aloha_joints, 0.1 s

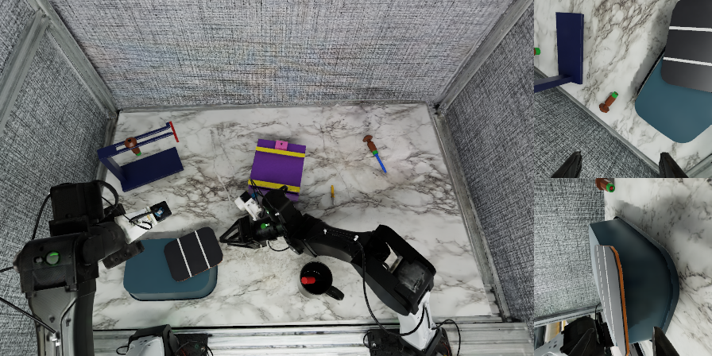R joints 47 121 67 25 -48 68, 258 150 81, -15 93 -34, 5 -34 -94, 40. L joints 8 67 84 -81 0 71, 233 340 266, 42 6 -91, -80 -45 -40, 57. Camera 32 49 914, 44 -1 -90, -2 -100 0
[0.148, 1.168, 1.467, -1.422, 0.005, 1.244, 0.61, 0.817, 2.117, 1.170, 0.429, -0.840, 1.179, 0.43]

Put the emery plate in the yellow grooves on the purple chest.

[0.160, 1.168, 1.499, -1.375, 0.005, 1.256, 0.61, 0.817, 2.117, 1.170, 0.429, -0.840, 1.179, 0.42]
